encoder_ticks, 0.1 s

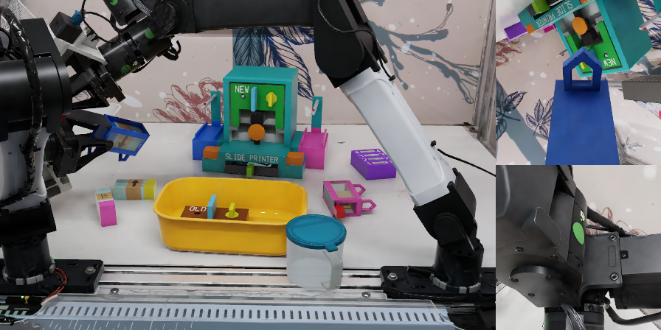R joints 69 126 122 -32 -36 -55, 130 284 239, -30 82 -48, 72 53 45, 41. L joints 32 49 13 -11 80 -107, 216 247 141, 64 -76 -13, 73 53 43, 34. Camera -704 -27 467, 93 2 -37, 3 -100 0
2829,3486,3431,1689,1642,1423,41,2411,2609,2193,1925,2953,827,34

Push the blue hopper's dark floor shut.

2830,3517,3449,1694,1655,1426,41,2411,2609,2193,1925,2953,827,20
